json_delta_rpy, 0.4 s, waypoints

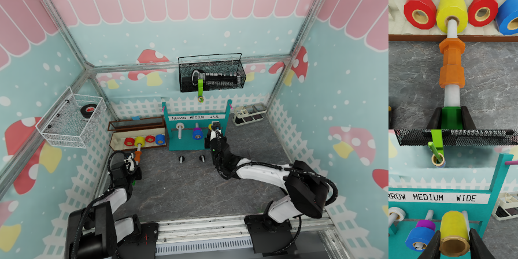R 386 -84 250, 99 0 -13, 0 -100 1, 32. L 310 349 60, 79 3 -62, 5 -100 2, 21. Camera -96 34 852, 64 -3 -77, -7 -100 -1

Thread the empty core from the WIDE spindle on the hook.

{"right": {"position": {"x": 26.1, "y": 24.6, "z": 72.7}, "rotation": {"roll": -2.1, "pitch": 11.8, "yaw": 0.2}, "grip": 0.23}, "left": {"position": {"x": 0.0, "y": 0.2, "z": 0.2}, "rotation": {"roll": 0.0, "pitch": 0.1, "yaw": 0.0}, "grip": 0.00}}
